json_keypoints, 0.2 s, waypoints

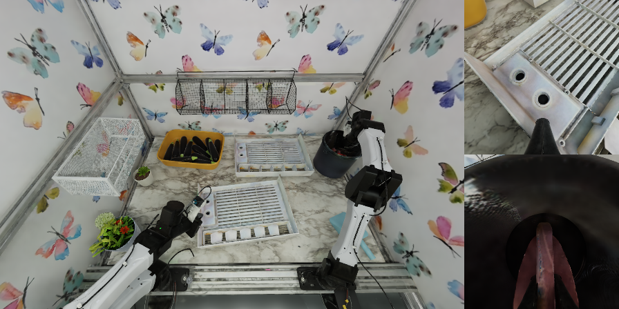R 519 -498 146, 37 -16 -91, -36 -93 2, 17. L 213 175 71, 56 -46 -69, -63 -77 0, 0. Camera -53 42 802, 63 0 -77, -1 -100 0
{"right": {"points": [473.7, -478.9, 255.1, 525.4, -481.2, 145.2, 512.1, -515.4, 145.8]}, "left": {"points": [146.2, 230.5, 153.9, 206.8, 167.7, 71.0, 219.5, 183.2, 70.9]}}

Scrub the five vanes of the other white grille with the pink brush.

{"right": {"points": [476.1, -479.7, 249.9, 525.6, -487.8, 140.4, 518.5, -506.5, 140.5]}, "left": {"points": [144.5, 232.5, 150.8, 203.1, 171.3, 65.3, 215.7, 186.8, 65.2]}}
